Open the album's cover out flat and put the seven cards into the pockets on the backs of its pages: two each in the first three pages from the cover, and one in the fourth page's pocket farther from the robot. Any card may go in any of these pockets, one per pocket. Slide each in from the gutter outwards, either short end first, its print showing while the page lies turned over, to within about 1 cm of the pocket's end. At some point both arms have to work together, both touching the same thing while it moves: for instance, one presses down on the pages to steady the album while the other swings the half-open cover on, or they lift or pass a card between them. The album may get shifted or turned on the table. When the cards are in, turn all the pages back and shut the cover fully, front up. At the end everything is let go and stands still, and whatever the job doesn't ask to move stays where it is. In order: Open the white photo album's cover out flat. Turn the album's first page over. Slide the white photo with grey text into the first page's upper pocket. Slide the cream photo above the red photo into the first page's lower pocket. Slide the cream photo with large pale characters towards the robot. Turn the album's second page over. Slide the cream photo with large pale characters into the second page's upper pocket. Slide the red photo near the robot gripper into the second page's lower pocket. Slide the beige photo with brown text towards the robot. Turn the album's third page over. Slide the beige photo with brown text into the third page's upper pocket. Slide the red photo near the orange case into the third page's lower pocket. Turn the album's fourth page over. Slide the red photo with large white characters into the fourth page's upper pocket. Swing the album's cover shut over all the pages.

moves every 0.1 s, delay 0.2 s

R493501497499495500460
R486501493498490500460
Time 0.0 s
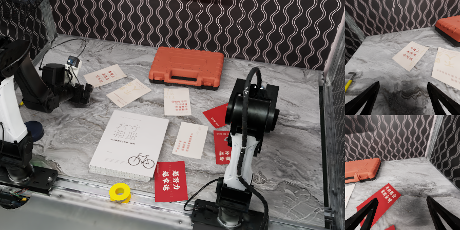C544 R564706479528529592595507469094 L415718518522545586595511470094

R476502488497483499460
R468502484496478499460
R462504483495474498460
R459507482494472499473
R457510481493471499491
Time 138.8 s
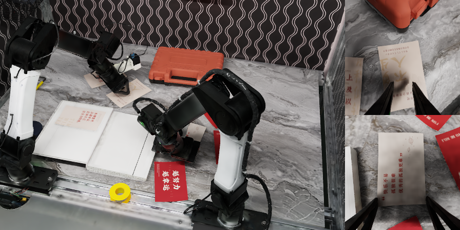C544 R503730450518587546594498465091 L455729521539589524554499416044

R504477504506502499500 L504502503502501498500
R502476508508502500500 L504503502
R500476510508502500500 L503503501
R499475511509502501500 L502504501
R498474512509502501500 L502504501
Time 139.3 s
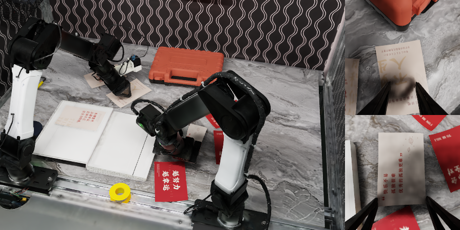C544 R505727447521588544594494467091 L455730521539589524554499416050

R499476511509502501500 L502504500
R499480511509502501500 L502505500
R499482511509502501500 L501507500
R499484511508502502500 L501507499
R499484511508502502500 L500507498
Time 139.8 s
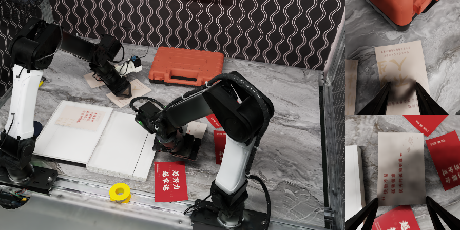C544 R505724447521587544594494467091 L456731522540589525554499416050

R498484511508502502500 L500507497
R498484511509502502500 L499506497
R498486510508501502500 L499506496
R499491508505501501500 L499506496
R498496505503501501500 L499506496
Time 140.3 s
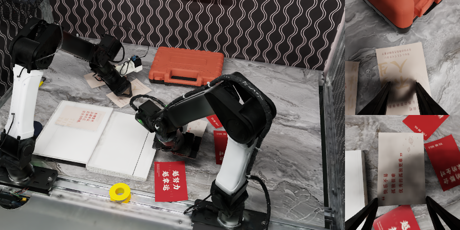C544 R505721448521585548594496466091 L456731523540588525554500416050

R498499503 L498506496
L498506495
L498506495
L497506495
L497506495498501502500
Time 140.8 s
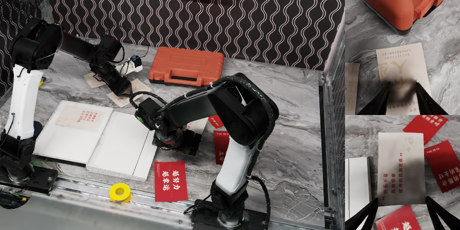C544 R504720450521584550594498465091 L457731523541587526554500416050

L497506495498501502500
L497506495498500502500
R501502499 L497506494498500502500
L497505495498500502500
L497505495498500502500
R501502499 L496505495498500502500
L496505495498500502500
L497505495498500502500
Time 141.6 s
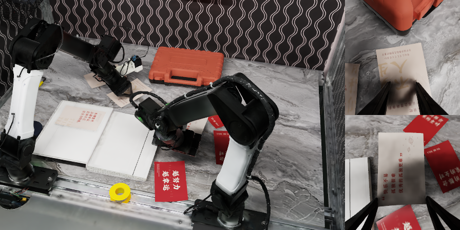C544 R504720450521584551593498465091 L457731523542587527553500416050

L496506494498500503500
L496505494498500503500
L501505491497498502500
L507505488497496502500
L512506484497493503500
L514506481497491503500
R495497498499492500500 L513506480497489503500
R491493496498486500500 L510506480496488503500
R487490495497479501500 L509506480496488504500
R484486494497475501500 L510505480495487503500
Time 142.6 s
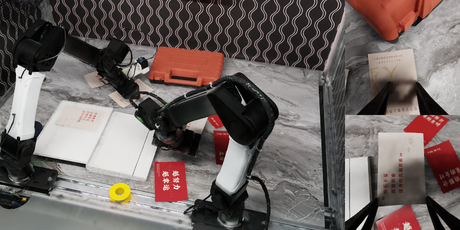C544 R504720450520584551595497468091 L464731519541586531559502419050

R482486493497473501500 L511505479494487503500
R481488492496471501500 L512505480494487502500
R480490492496471501500 L513505483495486502500
R480490492496470501500 L514505486495486502500
R480490492496470501500 L516505488495486502500
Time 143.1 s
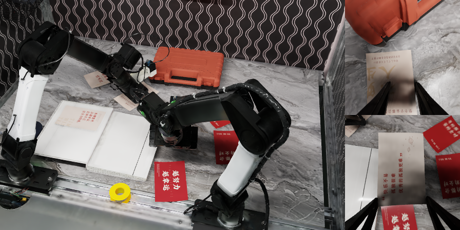C544 R499715448504586551600498497091 L471731514536586536567503426050

R479490492497470501500 L517505491495486501500
R478489494497470501500 L517505492495485501500
R478488495497471502500 L517505492496485501500
R477486496498471502500 L517505492496486502500
R476484496498470503500 L518505491496486502500
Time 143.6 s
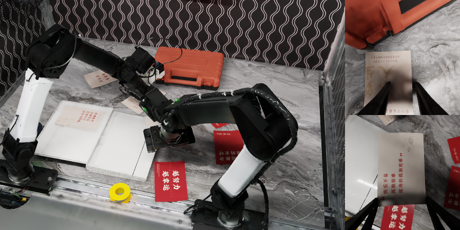C544 R493714445489589544595497531091 L480731512532586539576502435050

R475485495498470502500 L517505492496486502500
R476487495498470502500 L517505492496486501500
R476489494498470502500 L516505491496486501500
R478493494497470501500 L517505491496486501500
R478494493497470501500 L517505491497486502500
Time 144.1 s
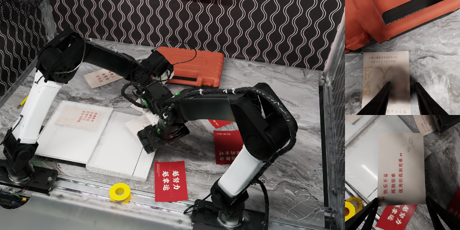C544 R486711443476591535580499560091 L489731510527587543584501445050

R477493494497470501500 L517506491497486502500
R477493493497470501500 L514506492497487502500
R477494493497470501500 L511505492496488502500
R478495492497470501500 L504504494496490502500
R479496491497470501500 L498503496497493501500
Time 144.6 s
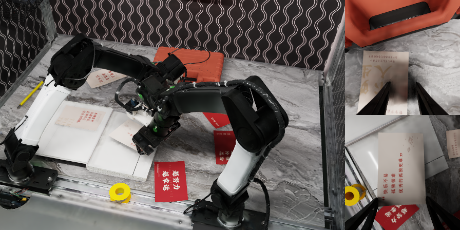C544 R480711442469593522556499583091 L498731508521586546590501456050

R479497491497470501500 L494502497497495501500
R479497491497470501500 L493501498497496502500
R484496492498478502500 L493499498497497502500
R489495493498486503500 L492498499498497502500
R493494493498492503500 L492493499498497502500
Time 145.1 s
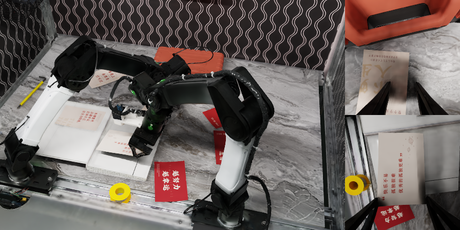C544 R474712441467594509528501596091 L498731508520587546591501459050

R494494495498494503500 L491488498497497502500
R493493496499496503500 L491483498498497502500
R493493497499497504500 L492478499498497501500
R494494497499498503500 L491468500498497500500
R496496497499498502500 L491458501499497500500
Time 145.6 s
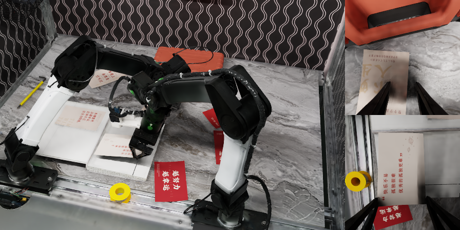C544 R474712440466594506523502597091 L498731507519587545591502459050

R497497499 L485447505500497498500
R498498499 L483434510503498496500
L485431514505498494500
L474441517506499494500
L463458517506500495500
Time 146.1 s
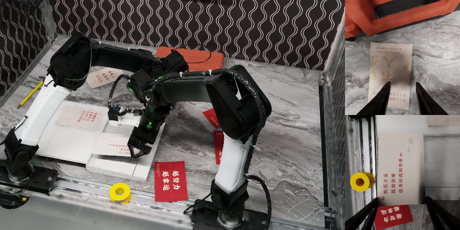C544 R472711440464593505521503598091 L493723505517590540591502458050

L455471516505501496500
L470471518506501494500
L477465522508502492500
L477462522510504491500
L468463521510504491500
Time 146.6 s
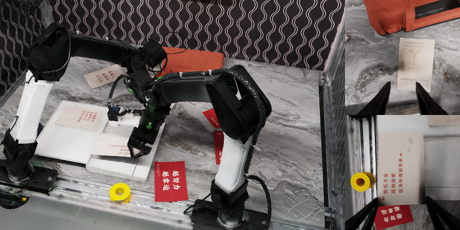C544 R472711439464593505521503598091 L476720507516591538591502458050

L475463521509503492500
L477463524510503491500
L476465523510504491500
L467468520509504492500
L474467521510503493500
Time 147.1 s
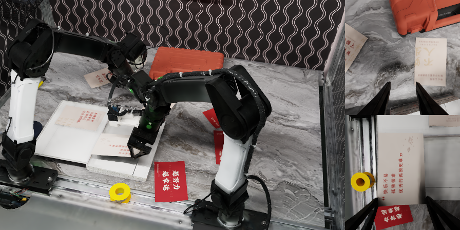C544 R472711439464593505521503598091 L463718510521590538589499454050

L475466522511504493500
L474467521511505493500
L466468520510505493500
L473468520510503493500
L473468520510504493500
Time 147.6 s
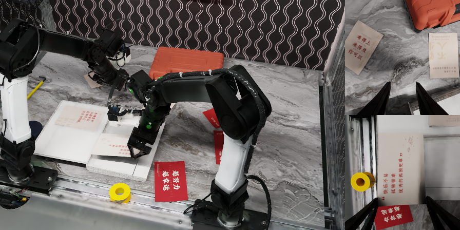C544 R472711439464593505521503598091 L448716513524589538587497451050

L472469518510506493500
L466470517510506493500
L471470517511504494500
L473470514511507494500
L471472511512509493500
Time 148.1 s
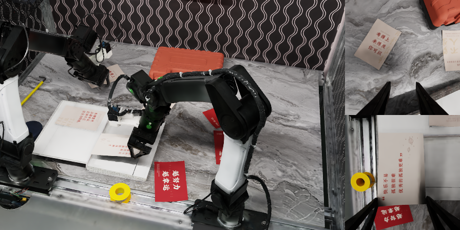C544 R472711439464593505521503598091 L432714517529588539586493450050

L465473508511510492500
L470473509511508493500
L474473505512510493500
L473476499512513492500
L467478494512515491500
